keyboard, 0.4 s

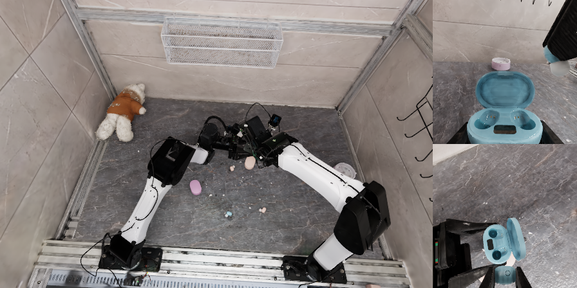R 181 692 454, 17 77 62, 90 14 -42, 19. L 166 773 495, 98 -4 -20, -20 -8 -98, 59. Camera 869, 2 83 55, 100 -3 0

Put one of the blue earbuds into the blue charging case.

R> a1 f35 w19 i1 q1 l3 x3 L> f1 x10
